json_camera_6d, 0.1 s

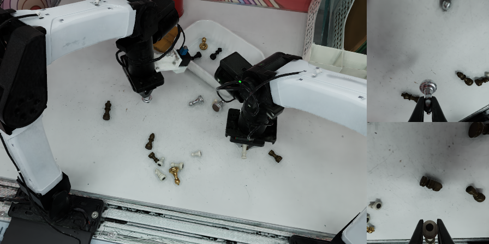R 141 49 717, 1 51 86, 98 15 -10, 17. L -92 -73 751, -2 50 87, 44 78 -44, 12. Camera 717, 1 -49 -87
{"right": {"position": [0.141, 0.049, 0.717], "rotation": [0.182, -0.847, 0.500, 0.983, 0.152, -0.099], "gripper": 0.017}, "left": {"position": [-0.092, -0.073, 0.751], "rotation": [0.898, -0.370, 0.237, 0.439, 0.784, -0.439], "gripper": 0.012}}

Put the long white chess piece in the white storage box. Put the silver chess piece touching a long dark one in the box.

{"right": {"position": [0.140, 0.046, 0.714], "rotation": [0.182, -0.852, 0.491, 0.983, 0.158, -0.092], "gripper": 0.000}, "left": {"position": [-0.091, -0.076, 0.749], "rotation": [0.897, -0.378, 0.229, 0.441, 0.783, -0.438], "gripper": 0.000}}
